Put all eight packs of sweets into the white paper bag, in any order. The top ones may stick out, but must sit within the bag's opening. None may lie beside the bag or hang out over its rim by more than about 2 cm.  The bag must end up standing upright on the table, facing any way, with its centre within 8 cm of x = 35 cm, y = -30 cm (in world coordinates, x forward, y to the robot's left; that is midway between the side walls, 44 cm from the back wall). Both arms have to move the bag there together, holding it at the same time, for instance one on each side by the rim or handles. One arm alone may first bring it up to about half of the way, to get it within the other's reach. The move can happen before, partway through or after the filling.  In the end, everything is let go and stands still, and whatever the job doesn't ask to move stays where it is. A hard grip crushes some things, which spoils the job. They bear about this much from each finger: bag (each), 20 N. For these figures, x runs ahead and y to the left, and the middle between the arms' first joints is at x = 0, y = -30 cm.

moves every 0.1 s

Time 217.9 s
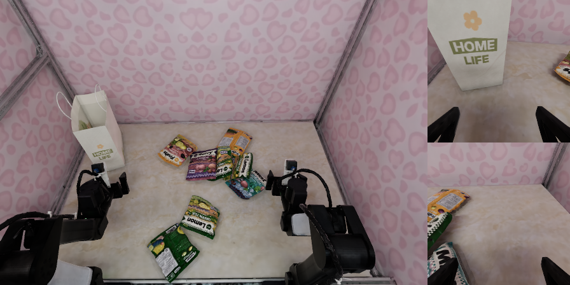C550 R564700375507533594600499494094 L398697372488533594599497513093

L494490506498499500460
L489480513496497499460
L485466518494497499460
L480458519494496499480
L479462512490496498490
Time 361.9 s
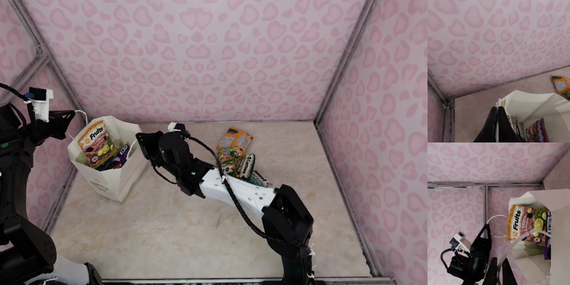C550 R438639369426507566505600495006 L386631390537526589593495463004

R526461466507504508500 L546489499504521501500
R526461470507504508500 L541490500504519501500
R526458469508504509500 L544491499504520500500
R527456469508504510500 L545491498504520500500
R526457472508504510500 L542491498504519500500
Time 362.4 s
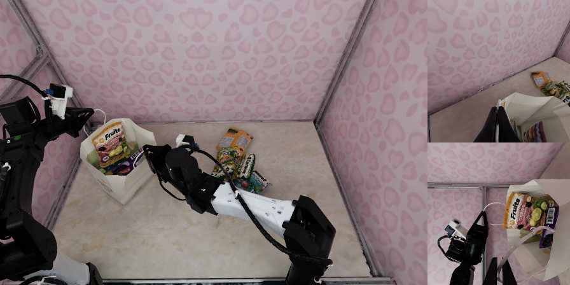C550 R445640357429509570507600495006 L401631392555525579583495444004

R527456473508504510500 L545491497504520500500
R527455473508504511500 L547491496504521500500
R525457474508504510500 L543490495504520500500
R525458475507504510500 L545490493504520500500
R525459475507505510500 L546489492504520499500
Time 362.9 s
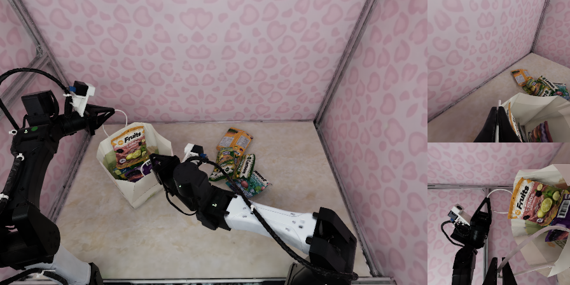C550 R452637348432507573506600497006 L418632392571526565569494428004

R524462478507505510500 L542487492505519499500
R523463478506504509500 L543485492506519499500
R523464478506504509500 L544484491507520499500
R521465480506504509500 L540483491507518499500
R522465479506504509500 L542483489507519498500
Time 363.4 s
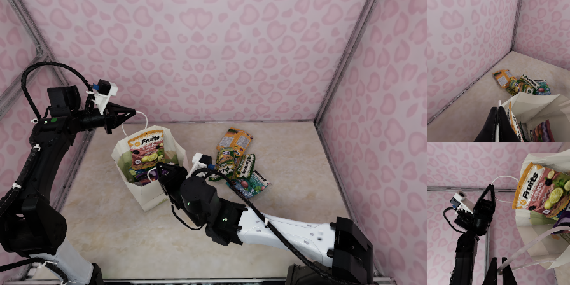C550 R458636340435505576506600498006 L435633392583527549553493415004

R522466480505504509500 L543483488507520498500
R521468481505504509500 L540484489506518498500
R521468482504504509500 L542484487506519498500
R521469482504504508500 L543485486506519497500
R519470484504503508500 L539484486506518497500
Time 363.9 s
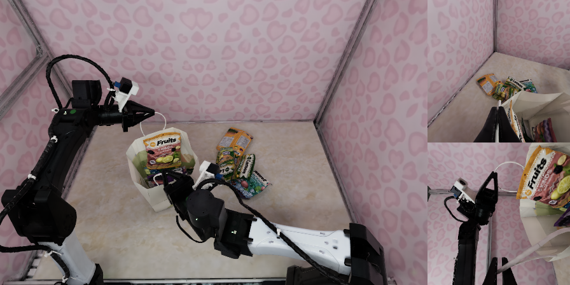C550 R463634334439503579505600500006 L451632390591527532535493407004

R520472484504503508500 L540486485505519497500
R519474484504503508500 L542486484505519497500
R517475485504503508500 L536487484505517496500
R517477485503503508500 L537490482504518496500
R517479486503503508500 L537491481504518495500
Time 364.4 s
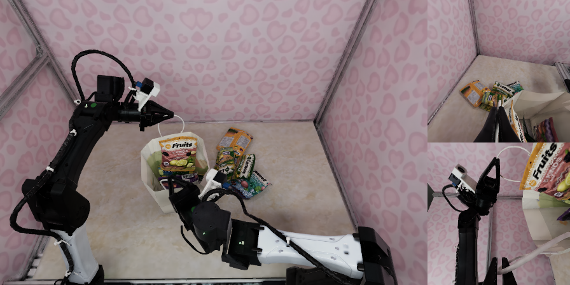C550 R468635329443503582506600501006 L467633387595527516518494402004

R516478488503502508500 L530491484504516495500
R514481490503501508500 L528495483503515495500
R513482491503501509500 L523496484503514495500
R512484491503501509500 L521497485503513495500
R510481492503500509500 L518496486502511495500
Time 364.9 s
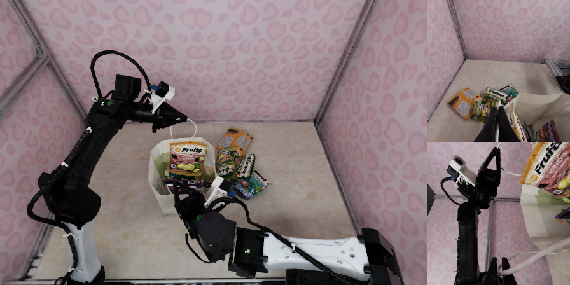C550 R471637326445502583505600501006 L476634385596526505506496400004

R508485495503500508500 L514500487501510496500
R507488496503500507500 L512504489500509496500
R507490496502500507500 L510506490500508496500
R507493497502500505500 L509508490498508496500
R506495497502500504500 L509511490498507497500
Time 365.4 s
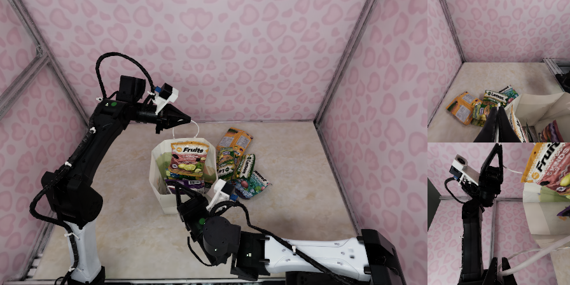C550 R472637325445498583501600503006 L479635384597525502502500400004

R506497498501501503500 L509512489497507497500
R505498498 L509514489496507497500
R505497498 L507509489496507497500
R505496498 L506504489497506497500
R505495499 L505502490497506497500
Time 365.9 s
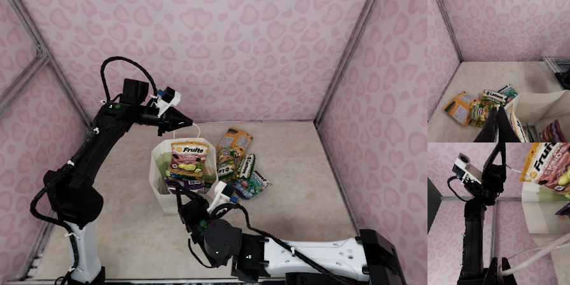C550 R472638324445498583500600503006 L480638383597526500500500400004

R504494499 L505502490497506497500
R504494499 L505503490497505497500
R504494499 L505503490496505497500
R504495500 L504503491496505497500
R504496500 L503500492497504498500
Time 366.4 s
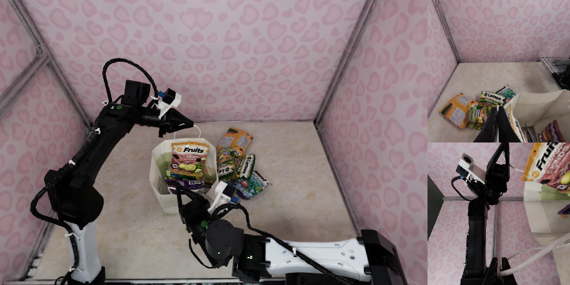C550 R473637324445496583498600503006 L481639382597524497498499400004

R502499501 L502499494498503498500
R502499501 L501500496
L500502498
hold
hold
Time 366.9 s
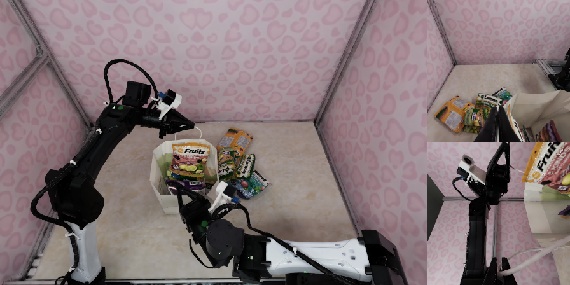C550 R473637324445496583498600503006 L482639381597522495495498400004

hold
hold
R501499501500500500534 L499499501500499501540
R501499501500500500534 L499499501500499501540
R499500500500500500518 L498500502500498501540
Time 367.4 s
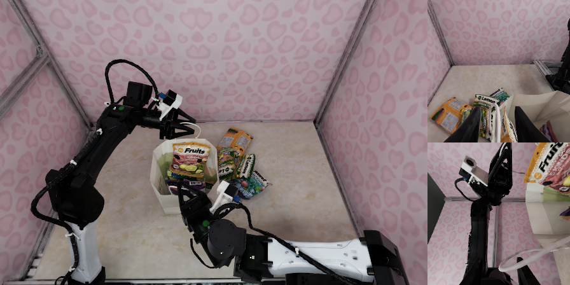C550 R474636324445496584498600504039 L482639380597522493493496400047

R497503499 L497500505501498501522
R497503500 L497500505501498501513
R497503500 L498499504
R497503500 L499499504
R497503500 L499499503
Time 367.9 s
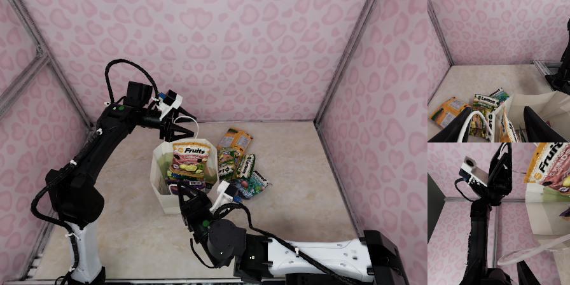C550 R474636324445496584498600504039 L482638380597522493493496400064

R497502500 L499500503
L500502503
L500502503
L500502502
L500502502
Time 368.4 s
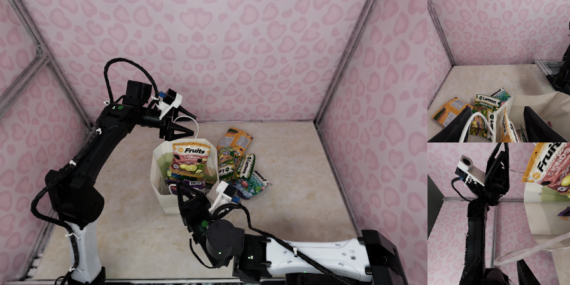C550 R473637324445496584499600504039 L482638380597522494494497400064

L500503502
L500503501
L500502501
hold
hold
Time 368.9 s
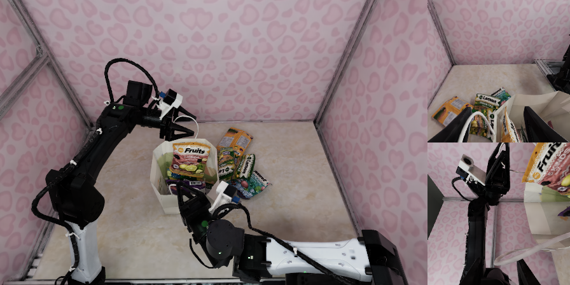C550 R473637324445496584499600504039 L482638380597522494494496400064

R508499487500500501487 L491497502
R515500474500500501487 L481493505501500501500
R516500477500500501493 L482493504
R527504482500501500500 L476492501
R534510486500502498500 L475494495498500500500
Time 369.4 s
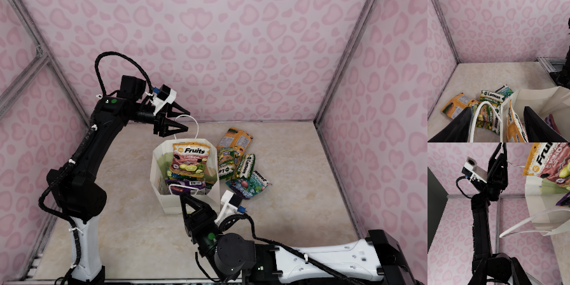C550 R478636316443495582496600503027 L477636383597525496497499400064

R534514487501502496500 L478493494
R532520498501501494500 L472490492497498501500
R531527512501501492500 L469486491497495502500
R530533517500500490500 L466484490497493503500
R526534520499499490500 L467485489497489505500
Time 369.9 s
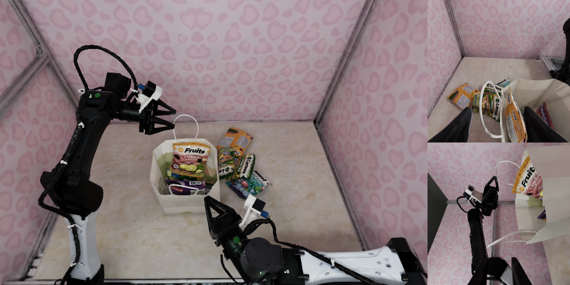C550 R492642318446496584498600503027 L465634384596528502504495400064

R520535520498497490500 L469479487500487506500
R515538520497495490500 L472475484502486506500
R514540520496494490500 L472473485503485506500
R512539519495493491500 L471477488502483506500
R510537516495493491500 L472483492500483505500
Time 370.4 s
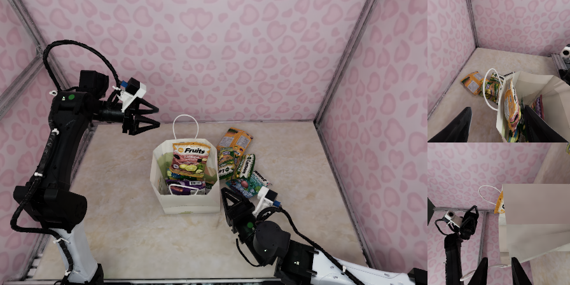C550 R503653330449504586507600500027 L454628380591536519522495402064

R509537516494492491500 L471487492500482505500
R509537517494492492500 L471486491500481504500
R507533515494493492500 L473486491501482504500
R503533516494491492500 L473484490503481503500
R500533520493490491500 L472485489503481502500
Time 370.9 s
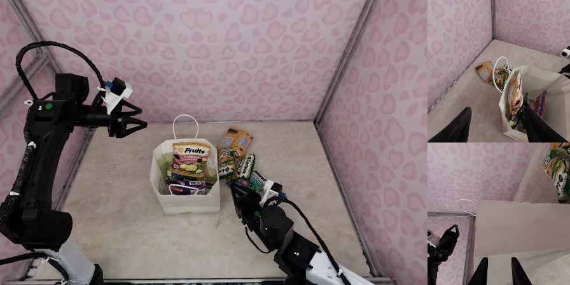C550 R510665340450515585516598492027 L444626377583542537542495410064

R499532520493490492500 L473488490502482502500
R497529520494489493500 L474487491503482501500
R495523521496488495500 L474488491504481501500
R495518524497488496500 L474491489503481500500
R498515527498488496500 L473489489504481500500
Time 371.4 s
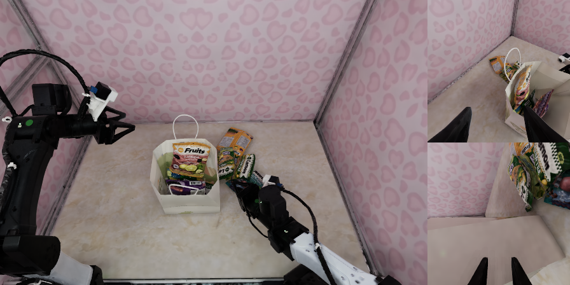C550 R514683351449537578528593475027 L434625372572544553561495421064

R498508528500487498500 L473490490505481500500
R499505529502487498500 L473492490505481500500
R501507529502487498500 L473495491505480499500
R502510528502487498500 L472496491505480499500
R503511528503487499500 L472496492506480499500
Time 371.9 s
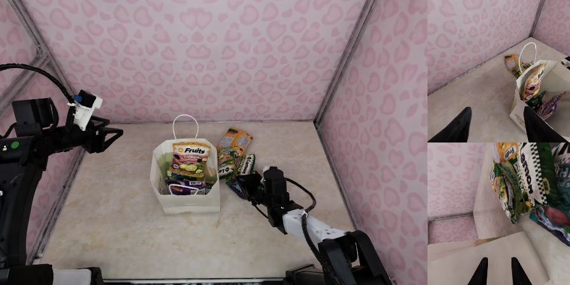C550 R518694363444546569535589469027 L425626368558544568577496437064

R504513527503487499500 L470497493506480500500
R505514527503488499500 L469500493506480500500
R506514527503488499500 L469501493506481500500
R502504518505490500500 L466507492506479500500
R497496508506492500500 L462510491506477500500
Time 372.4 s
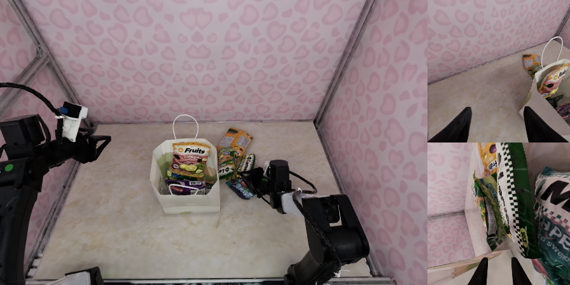C550 R523703372440550562538587468027 L414631364541543580590496456064

R494490501506494500500 L470506493506481500500
R495490502505496500500 L468505493507481501500
R497491502505497501500 L466507492508479501500
R497491502505497501500 L470507492507482501500
R497492502504497501500 L470507490507481501500
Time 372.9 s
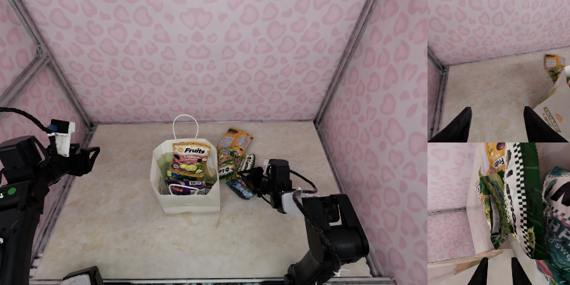C550 R522702373437547562539588472027 L403639360521543588597497478064

R498494501502498500500 L470504491508482502500
R499496501 L470507490507482501500
R500498501 L478501493507486501500
L481498495507488501500
L483498495507489502500
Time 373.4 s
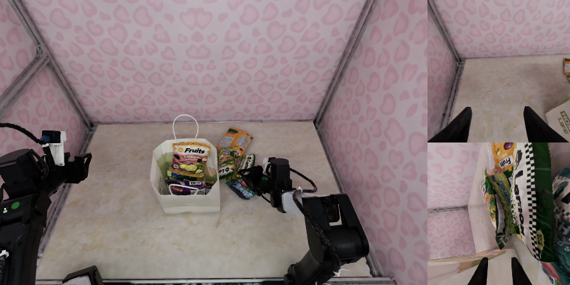C550 R521701373436546562539588475027 L395644356507541591600497494064

L483500494507490501500
L485499494507491501500
L486497495507492501500
L488496495506492502500
L489496495506493502500
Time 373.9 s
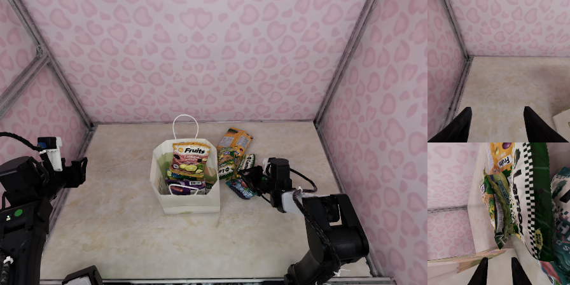C550 R521701373436547561539588474027 L391647355499540592600498502064

L489497495506493501500
L489497495506493501500
L491496497506494501500
L494493498506496501500
L495492499506497502500
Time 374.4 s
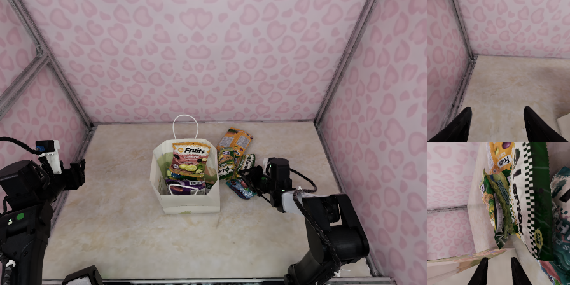C550 R521701373436547561539588474027 L389649354495539592600497506064

L496492499505497502500
L496492498505497502500
L496493498505498501500
L497493499504498501500
L498495500503499501500
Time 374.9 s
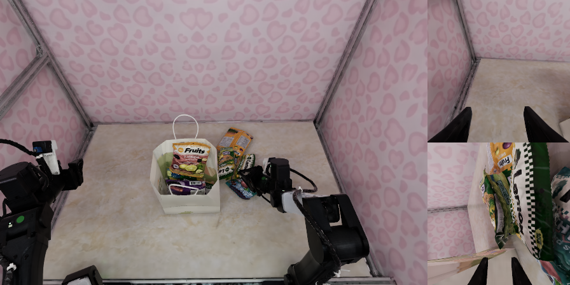C550 R521701373436547561539588474027 L388647353493536593600498508064

L499498501
hold
hold
hold
hold
R494503507
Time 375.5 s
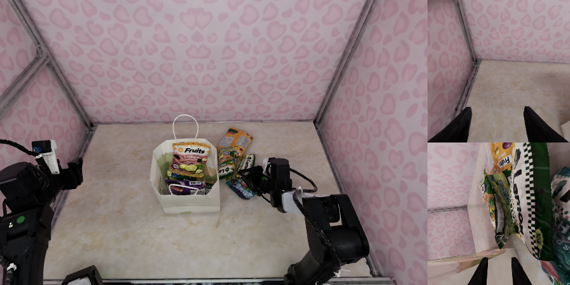C550 R521701373436546562539588474027 L388646353492535593600499509064

R487506515
R483509519501501500500
R482515518
R487516514
R493511511
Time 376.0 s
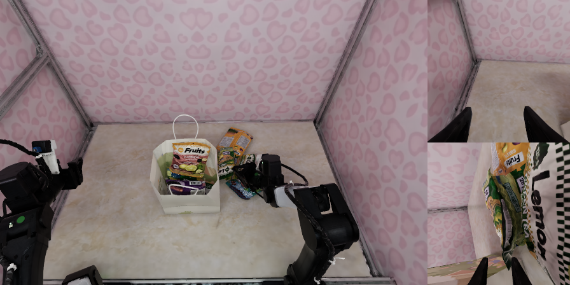C550 R516702379436546562540588476027 L388646353492535593600499509064

R494509510
R493509509
R492512508
R492513507
R493513507
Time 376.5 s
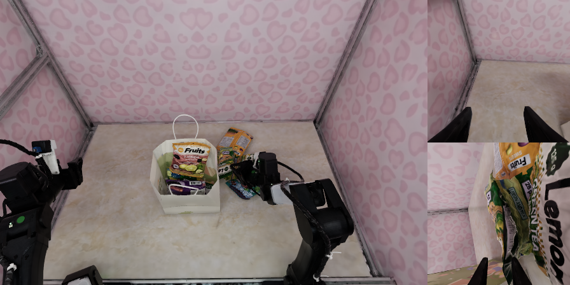C550 R514703382437545563540589476027 L388646353492535593600499509064

R493513507
R494512506
R496511504
R497510502
R497510501
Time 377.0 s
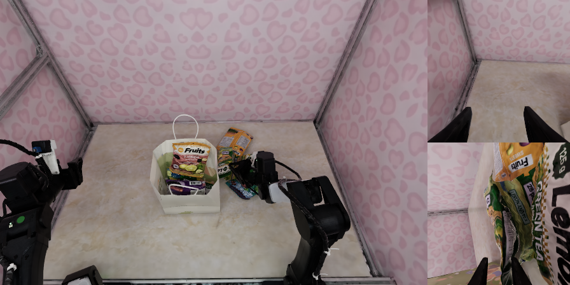C550 R512704383437545563540589476027 L388646353492535593600499509064

R497510501
R497510501
R498509500
R500504500
R500501501
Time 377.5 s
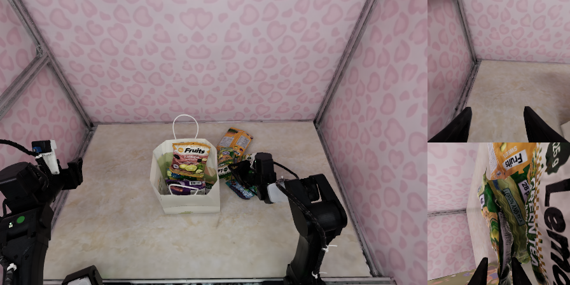C550 R512706383437546563540588475027 L388646353492535593600499509064

hold
hold
hold
hold
R500500499500500499495
R500500499500500499495
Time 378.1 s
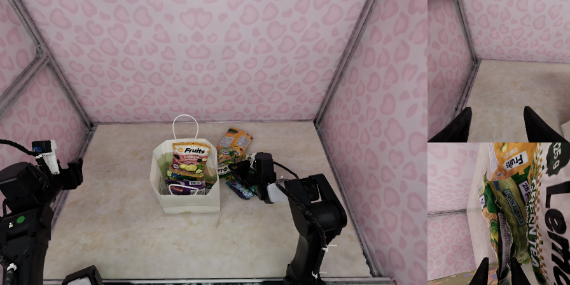C550 R512706384437546563539588475024 L388647353492535593600499509064

R500500499500500499494
R500500499500500500494
R500500499500500500494
R500500499500500500494
R500500499500500500494
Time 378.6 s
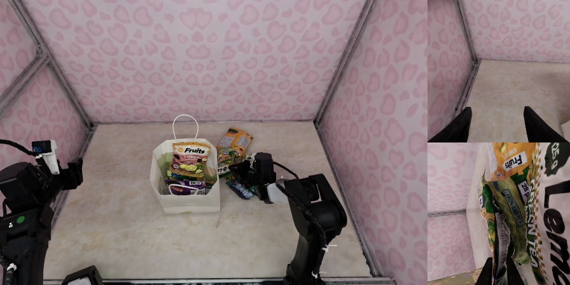C550 R512706384438546563540588474016 L388647353492535593600499509064

R500500499500500500494
R499498500500499500495
R500498500
R500497500
R499496501502499500507
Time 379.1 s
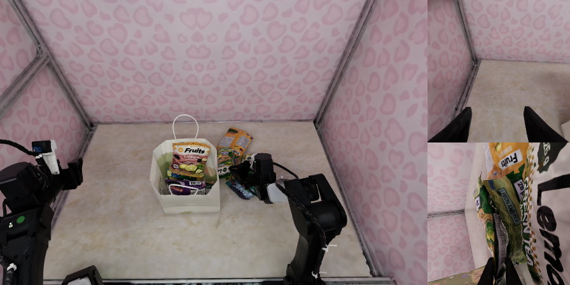C550 R512707383438548562540588473013 L388647353492535593600499509064

R499496501
R499496501
R500496501
R499497501
R499496501
R500496501
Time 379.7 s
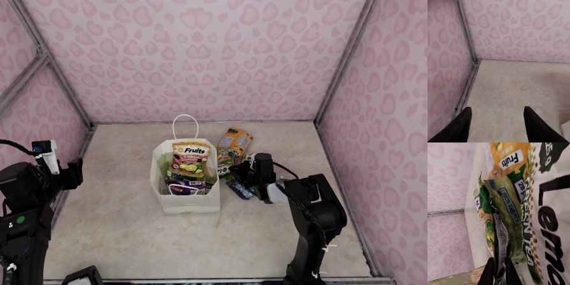C550 R512707383438548562541588474013 L388647353492535593600499509064

R500497501
R500497501
R500497501
R500497502
R500497501
R500497501
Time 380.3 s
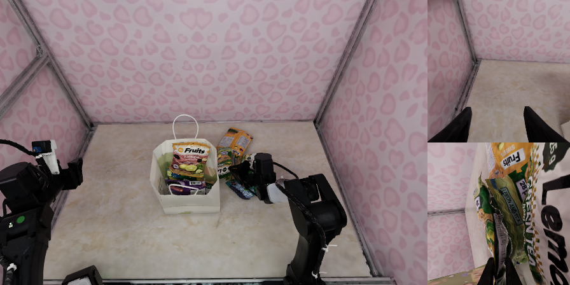C550 R512707383437547562541588475013 L388647353492535593600499509064

R500498501
R500498501
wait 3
R502486499
R504473497
R507459496
R507452495
R511458509500500498500
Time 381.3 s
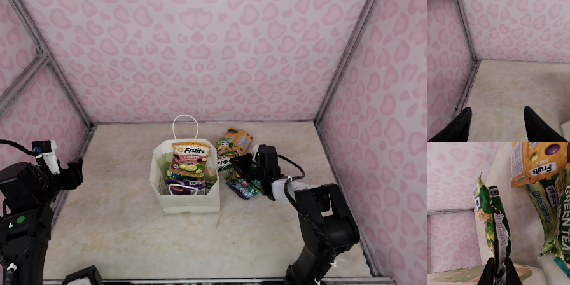C550 R513691384436542565539590480013 L388647353492535593600499509064

R513470522501500496500
R513473524502497493500
R512473520504493491500
R506491508500493492500
R502508500496495494500
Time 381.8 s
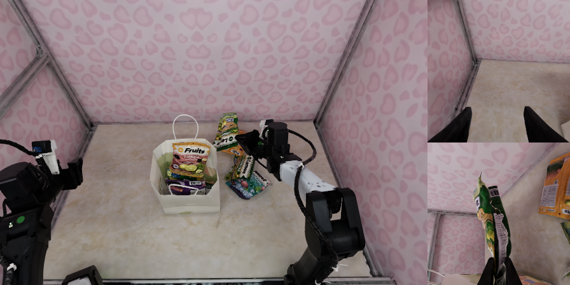C550 R517671394437536569545589494013 L388647353492535593600499509064

R499523494492497496500
R500525494491498498500
R500521497493499499500
R500519498494499499500
R500517498495499499500
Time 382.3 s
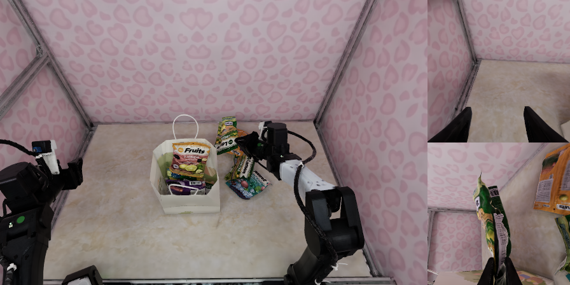C550 R517675393436540565547588491013 L388647353492535593600499509064

R500512498496500499500
R500506499
R500502500
hold
hold
R502478500505495497500
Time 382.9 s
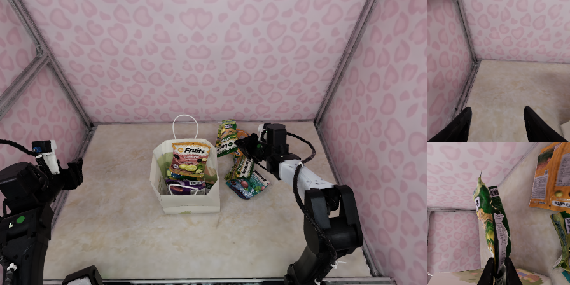C550 R517677392436543564548587489013 L388647353492535593600499509064

R503454499510491494500
R504431498516487492500
R504415496520485491500
R503412487521483490500
R502414479520483490500
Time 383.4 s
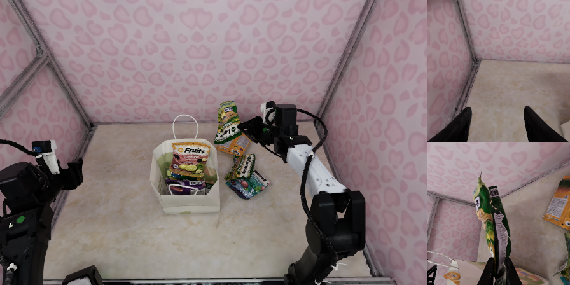C550 R519654395431538562556582512013 L388647353492535593600499509064

R503420469519482490500
R504426462518482489500
R501432453517481489500
R496436446516480489500
R486446441515478489500
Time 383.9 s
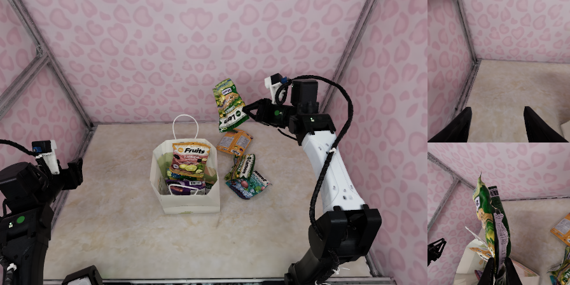C550 R520628386424534555561567542013 L388647353492535593600499509064

R479455440513477489500
R471472444511477489500
R464484448509476489500
R472496462504482491500
R472505470503483491500
